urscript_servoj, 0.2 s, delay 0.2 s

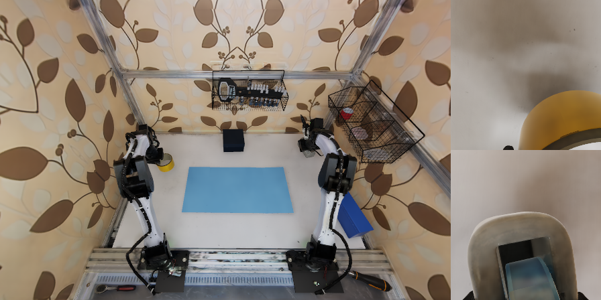R joints -10 135 116 -42 6 -16, 559 -416 74, 47 -18 -87, 3 -97 22, 62. L joints 14 124 105 -61 2 5, 447 417 80, 18 3 -98, 17 -99 0, 11. Camera -145 50 881, 64 0 -76, 0 -100 0
servoj([-0.1775, 2.3482, 2.0234, -0.7283, 0.1041, -0.2872]) # right
rq_move(86) # right
servoj([0.2476, 2.1570, 1.8388, -1.0579, 0.0300, 0.0882]) # left
rq_move(225) # left

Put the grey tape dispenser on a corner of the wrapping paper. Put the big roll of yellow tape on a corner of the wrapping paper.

servoj([-0.1584, 2.3052, 1.9574, -0.7078, 0.1100, -0.2725]) # right
rq_move(193) # right
servoj([0.2280, 2.1389, 1.8131, -1.0478, 0.0246, 0.0686]) # left
rq_move(255) # left
